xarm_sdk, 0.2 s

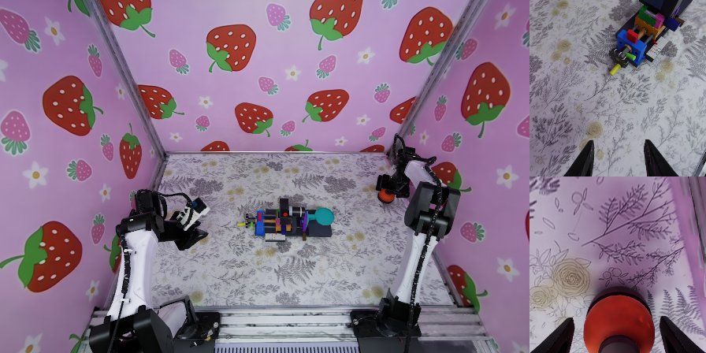R 484 -468 36, 21 -9 -97, -35 -94 1, 77. L 240 269 183, 41 -53 -74, -79 -61 0, 44. Camera -123 66 883, 64 0 -77, -1 -100 0
right.set_servo_cartesian([483.5, -467.6, 35.9, 179.5, -13.2, -20.6])
right.set_gripper_position(710)
left.set_servo_cartesian([239.6, 268.5, 183.0, -179.6, -42.3, -52.6])
left.set_gripper_position(408)

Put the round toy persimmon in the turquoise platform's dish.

right.set_servo_cartesian([477.8, -466.6, 29.3, 179.4, -12.0, -21.0])
right.set_gripper_position(716)
left.set_servo_cartesian([239.7, 268.3, 183.0, -179.7, -42.3, -52.6])
left.set_gripper_position(412)
